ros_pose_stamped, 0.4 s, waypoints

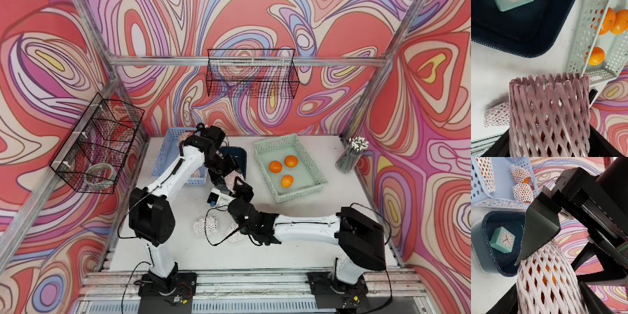R 293 61 203, 96 20 -19, 25 -33 91, 55. L 332 70 194, 4 -52 -86, 37 -79 49, 67. Camera -130 63 885, 63 0 -77, -1 -100 0
right_pose: {position: {x: 0.2927, y: 0.0608, z: 0.2033}, orientation: {x: 0.591, y: 0.498, z: 0.560, w: 0.299}}
right_gripper: {position: 0.0553}
left_pose: {position: {x: 0.3323, y: 0.0697, z: 0.1939}, orientation: {x: 0.944, y: 0.189, z: -0.030, w: 0.267}}
left_gripper: {position: 0.0675}

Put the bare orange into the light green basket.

right_pose: {position: {x: 0.2778, y: 0.0494, z: 0.2073}, orientation: {x: 0.557, y: 0.638, z: 0.446, w: 0.291}}
right_gripper: {position: 0.0497}
left_pose: {position: {x: 0.3586, y: 0.0765, z: 0.1886}, orientation: {x: 0.943, y: 0.198, z: -0.002, w: 0.267}}
left_gripper: {position: 0.0574}
